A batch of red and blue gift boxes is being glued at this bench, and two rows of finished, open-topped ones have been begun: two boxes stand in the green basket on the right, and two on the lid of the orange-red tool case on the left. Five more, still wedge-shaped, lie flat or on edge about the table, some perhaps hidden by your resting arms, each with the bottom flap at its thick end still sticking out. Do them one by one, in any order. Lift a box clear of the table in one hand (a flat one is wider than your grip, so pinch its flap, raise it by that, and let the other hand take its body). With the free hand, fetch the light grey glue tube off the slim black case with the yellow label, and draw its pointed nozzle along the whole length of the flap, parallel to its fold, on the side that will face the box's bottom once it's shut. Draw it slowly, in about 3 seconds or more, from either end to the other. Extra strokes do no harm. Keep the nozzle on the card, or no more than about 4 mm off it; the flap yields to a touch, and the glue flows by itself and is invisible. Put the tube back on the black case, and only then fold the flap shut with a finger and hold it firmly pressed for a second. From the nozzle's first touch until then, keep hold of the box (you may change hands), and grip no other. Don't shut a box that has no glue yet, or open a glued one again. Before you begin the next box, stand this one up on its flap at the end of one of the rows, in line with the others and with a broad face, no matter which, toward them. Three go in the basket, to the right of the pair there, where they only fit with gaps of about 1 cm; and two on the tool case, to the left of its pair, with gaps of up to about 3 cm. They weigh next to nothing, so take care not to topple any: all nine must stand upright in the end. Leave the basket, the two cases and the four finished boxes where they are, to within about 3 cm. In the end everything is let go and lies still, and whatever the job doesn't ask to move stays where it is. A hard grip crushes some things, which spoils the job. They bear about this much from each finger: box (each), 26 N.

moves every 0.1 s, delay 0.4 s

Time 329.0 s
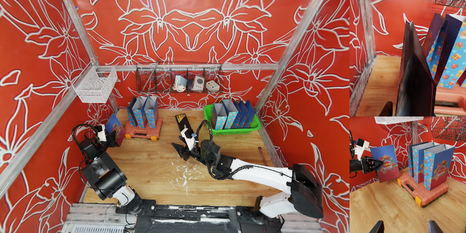C548 R500651354423514563564508576049 L404676388512516598599490490030

L502489512505499503500
L500490510505499503500
L500489507505499503500
L500488505504499503500
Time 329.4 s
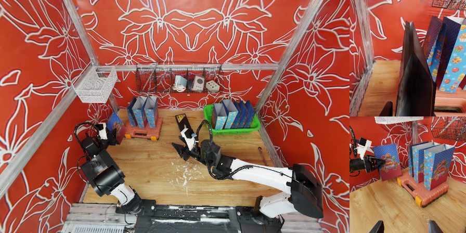C548 R500652354423514563564508576049 L405675391513514598599493488030

L500487504504499503500
L501488504504499503500
L501490503504499502500
L501491502504499502500
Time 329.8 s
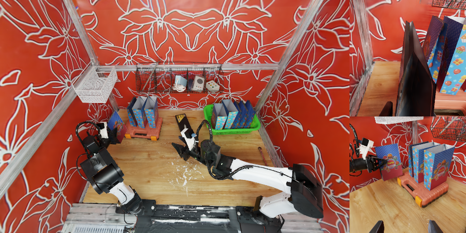C548 R500652354423514563564508576049 L405675392513513598599493487030

L500492501503499502500
L500495500
L501498500
L501499499
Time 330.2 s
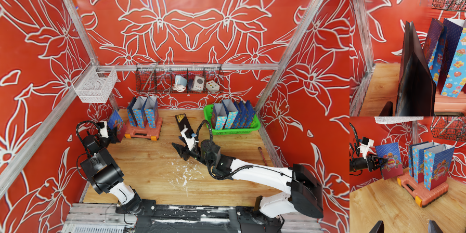C548 R500652354423514563564508576049 L405673393513511599599495488030

hold
hold
hold
hold
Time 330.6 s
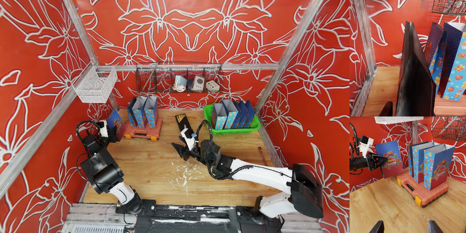C548 R500652354423514563564508576049 L405672394512510599599496489030

hold
L501501499
L501502499
L501502499
L501503499
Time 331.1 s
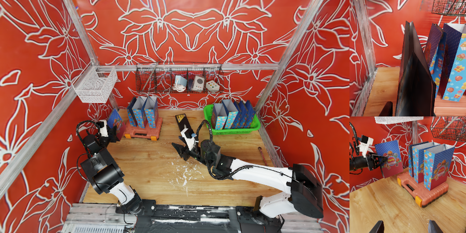C548 R500652354423514563564508576049 L405672394512509599599497489030

L501503500
hold
hold
hold
L501501506
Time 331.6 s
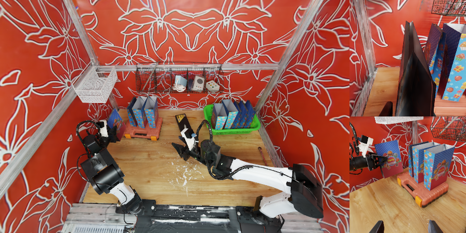C548 R500652354423514563564508576049 L405672394512510599599497489030

L502501511
L502502521
L500502529
L498501535
L496498537
L496497537502497501500
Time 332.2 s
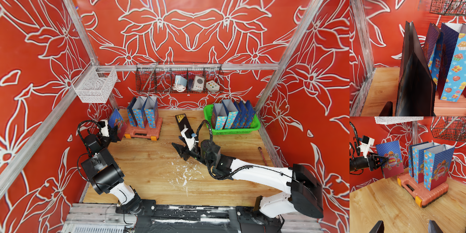C548 R500651354423514563564508576049 L407672395513510599599497487030

L495497537502497501500
L496498537502497501500
L496498537502497501500
L496498537502497501500
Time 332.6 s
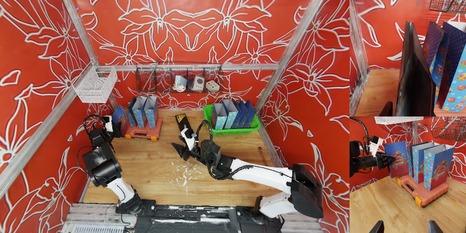C548 R500651354423514563564508576049 L409674404514511598599496486030

L497499536502497500500
L497500532502497500500
L498501529
L498501525
